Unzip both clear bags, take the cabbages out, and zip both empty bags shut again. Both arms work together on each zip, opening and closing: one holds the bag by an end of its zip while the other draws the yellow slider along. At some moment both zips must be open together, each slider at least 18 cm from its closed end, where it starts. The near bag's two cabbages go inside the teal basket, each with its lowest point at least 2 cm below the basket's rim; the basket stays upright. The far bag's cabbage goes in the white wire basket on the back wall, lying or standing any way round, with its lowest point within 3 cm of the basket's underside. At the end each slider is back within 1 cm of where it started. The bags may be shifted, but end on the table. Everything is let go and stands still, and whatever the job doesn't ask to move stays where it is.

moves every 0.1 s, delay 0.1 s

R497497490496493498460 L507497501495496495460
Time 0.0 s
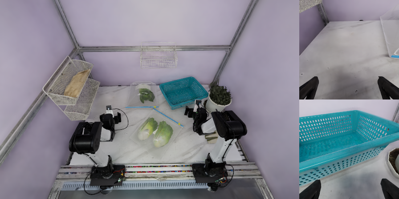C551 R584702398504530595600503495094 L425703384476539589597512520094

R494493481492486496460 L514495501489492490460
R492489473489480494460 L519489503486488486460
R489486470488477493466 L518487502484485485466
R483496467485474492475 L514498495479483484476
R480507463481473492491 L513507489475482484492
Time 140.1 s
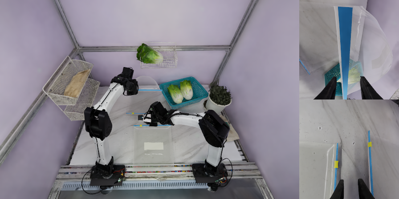C551 R489699366436570530497459591021 L476666410525578557500442581037

hold
hold
L501512489496502500500
L502524479493504500500
L502524478493504500500
L500516472494503499500
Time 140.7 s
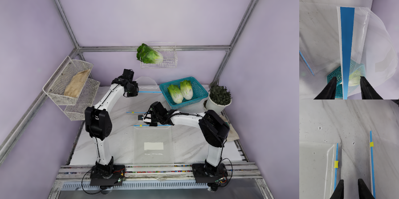C551 R489699366436570530497459591021 L475673408524582552501446584037

L499503470498502498500
L498505464498501498495
L498510463497501498495
L500508472498501497500
L501514476496500497500
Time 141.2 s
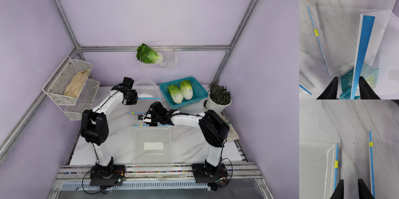C551 R489699366436570530497459591021 L473682396523586545502454589033

L501519476496500497500
L502519477495500498500
L502519479495501498495
L503515485497501497495
L503515487497501497500
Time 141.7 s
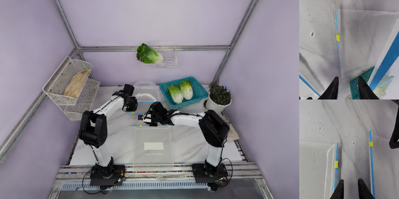C551 R489699366436570530497459591021 L473693388523590538502461592029

L503513487497501497500
L503507491498501497500
L503507491498501498500
L503507491497501498500
L502509491496500498500
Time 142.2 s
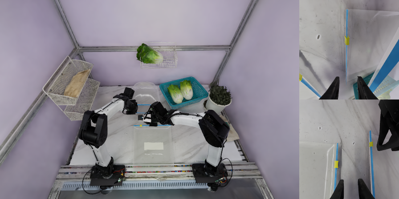C551 R489699366436570530497459591021 L473698386524590535501463593028

L502510491496500498500
L502512490496501499500
L501514490495501499500
L501513490495501499500
L502510491496501499500
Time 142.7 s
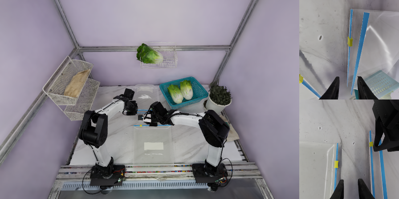C551 R489699366436570530497459591021 L473700385524591535501464593028

L501509491496501499500
L501507492496501499500
L501507492496501499500
L501507492496501499500
L501507492496501499500
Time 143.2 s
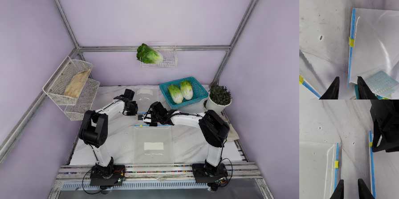C551 R489699366436570530497459591021 L473701385525591534501465594028

L500505494497500500500
L500503496
L499501497
L499501498
hold
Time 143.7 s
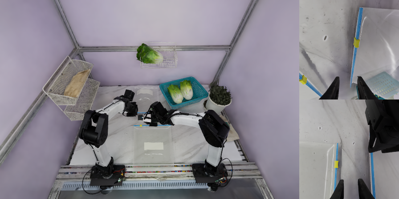C551 R489699366436570530497459591021 L473702383526591532501467594028

hold
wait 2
L487501506494501500495
L473502511488501500495
L473500513489501499495
R493501510 L466497514488502499500
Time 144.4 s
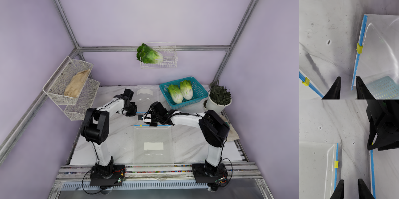C551 R489699366436571530497459591021 L470704385525594524500475597023

R486503519 L466497509485504499500
R484500521500501500500 L473497508487504499500
R481494525 L469499507485504499500
R480491527502502502500 L467500502482505498500
R482491524502501503500 L472498503485504498500
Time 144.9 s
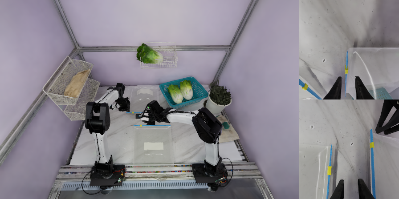C551 R485702371437572529497460592021 L457705392526596510499490600021

R483494524502502502500 L481498496489503499500
R485496523 L493497487492504499500
R482494524 L500495490496503499500
R488493518 L501495497499503499500
R491493515 L501495499
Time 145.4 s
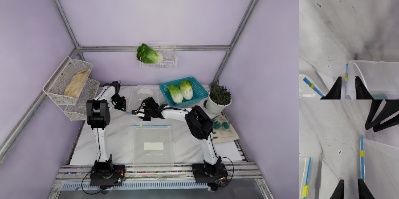C551 R478703380437571531498459591021 L450705392527596499500501600021

R492493513 L500495500
R490493515 L500495501
R491493514501501501500 L500497501
R492494513
R493493512
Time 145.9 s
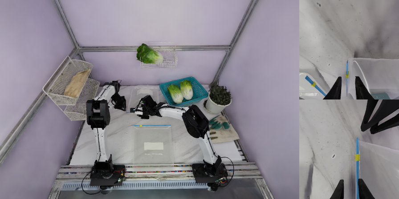C551 R476703383437572531499460591021 L451704392527596499502501600021

R493493512
R494494511
R495493509
R496493506
R497492505
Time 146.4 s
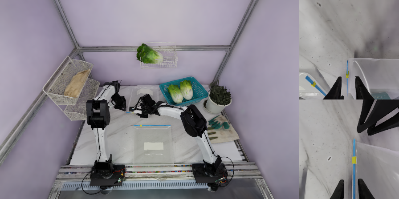C551 R474704386438572531499460592021 L451704392527596498502501600021

R497492505
R496492506
R496492506
R497493505
R499496503
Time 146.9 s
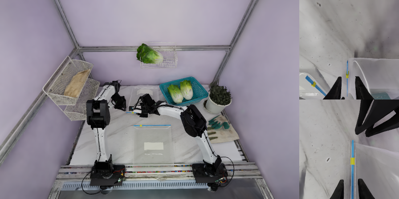C551 R473703386437571531499459591021 L451704392527596498502501600021

hold
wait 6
R491507504 L503506500500500493500
R483514508500501500500 L506511500500500488500
R485515507 L508511499500501488500
R487517505 L507511502500501486500
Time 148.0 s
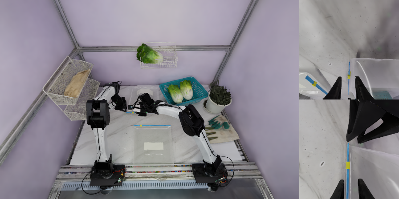C551 R471704390437570532500458591021 L452706391533594497503502600021

R487514503 L508512503501501485500
R486509503 L508513502500501485500
R487509501 L506513501500501489500
R489510500 L504510503501501493500
R490509500 L503508502501501496500
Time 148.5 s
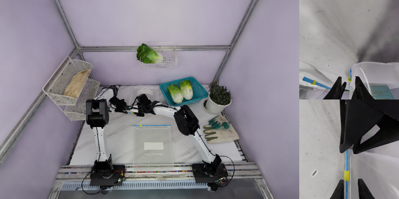C551 R466709393437570532500458591021 L454711391546589496503502600021

R494508498 L502507502
R495507498 L501508501
R495506498 L500510501
R495506498 L500511500
R497506496 L500510501
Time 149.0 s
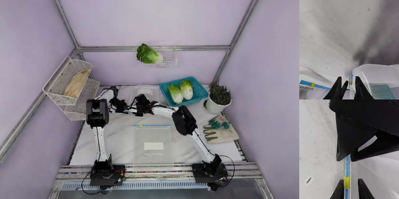C551 R464711394436570533500458591021 L455713391547588497504501600021

R498506495 L500509501
R498504495 L500506501
R498504495 L500505500
R498504495 L500504500
R498504496 L500503500
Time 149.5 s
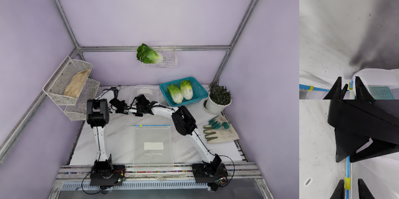C551 R464711394437570533500458591021 L455715391547588497504501600021

R499503497 L500503500
L500503500
L500502500
hold
hold
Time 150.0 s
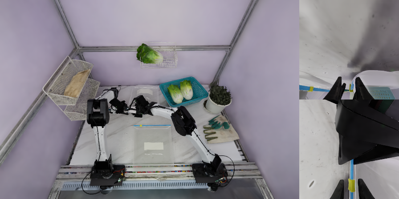C551 R463712393438571533501459591021 L455716391548588496504502600021

hold
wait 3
L499500501500500500495
L499501502500500500495
R501499500500501500495 L499501502500500500491
R501499500500501500495 L499500502501500500492
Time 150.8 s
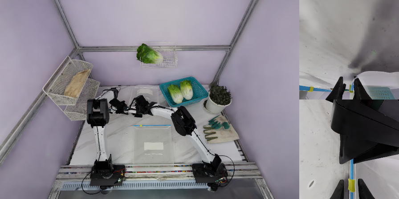C551 R463712393438571533501459591020 L455716391548587496504502600015

R501499500500501500491 L500498503501500500494
R500499500500500500492 L500497503501500500495
R500499500500500501494 L500497502501500501495
R500499500500500501495 L500498501
R500499500500500501495 L500498502
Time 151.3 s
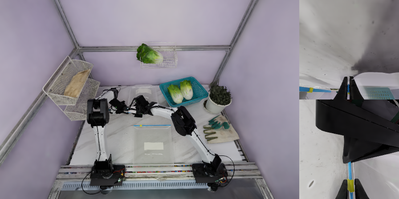C551 R464712393438571533501459591010 L454717391549587496504502600003

R500500500500500500495 L500498501
R500499500500500500506 L500498501
L500498501500499500506
L500498501
R505500499 L499498500
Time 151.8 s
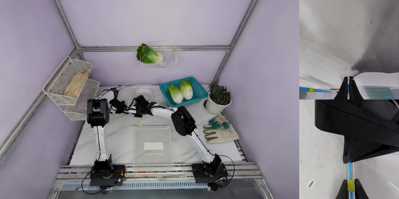C551 R463712393438571533501459591010 L454716391548587496505502600002

R510500499 L498498500
R520501498 L497499499
R529501495499498499500 L495498498500498500500
R538501494499497499500 L492498497500497500500
R542502494499496499500 L491499497500496500500
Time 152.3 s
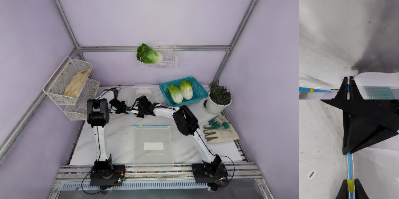C551 R469712393437570534503458591010 L454716391548587496505501600003

R543502493499496499500 L488499496500496500500
R543501492499495499500 L487498495500495500500
R528501492499495499500 L487498496500496501500
R528501492498495499500 L487498495500496501500
R531502494499496499500 L487498496500496501500
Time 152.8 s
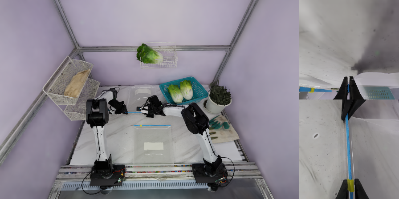C551 R485712393437570534502458591010 L453717391549587497504501600003

R527501493498496499500 L488498496500496501500
R527501493498496499500 L489498496500496502500
R525502493498496499500 L489498496500496502500
R526502492498496499500 L490498496500497502500
R519502492498496499500 L490498496500497502500
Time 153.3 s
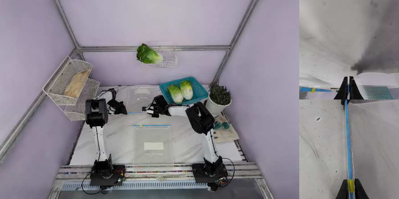C551 R495712393436569533501458591010 L452717390550587497503502600003

R515502492498496498500 L490498496500497502500
R514501492498496498500 L491498497500497502500
R515502492498497498500 L491498497500497502500
R515502492498497498500 L491498497500497502500
R513502492498497498500 L492498497500497502500
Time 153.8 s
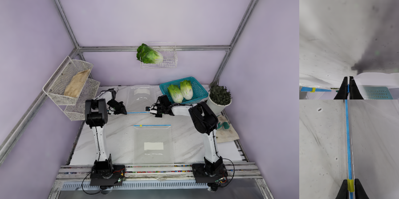C551 R501712393436569533501458591010 L451717390550587497502502600003

R510502493498497498500 L495498499
R511502493498498498500 L498498501
R513502494498498498500
R513502494499498498500
R510502494499498498500
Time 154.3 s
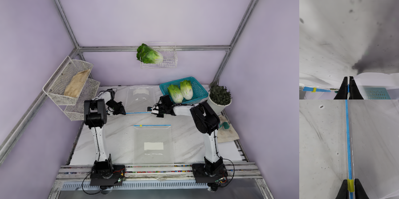C551 R503712392435569532500458591010 L449716389549587498500502600003

R507502494499498498500
R505502494498498498500
R505502493498498498500
R505502493498498498500
R505502494498498498500
R503502494498498498500
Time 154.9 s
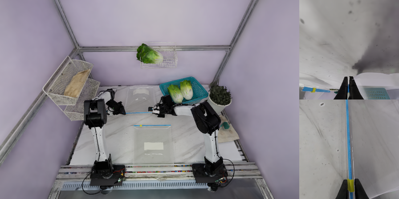C551 R505712392435569532500458591010 L449716389548588499499502600002

R502502495
R501502496
R501502497
R500502497
R500501498
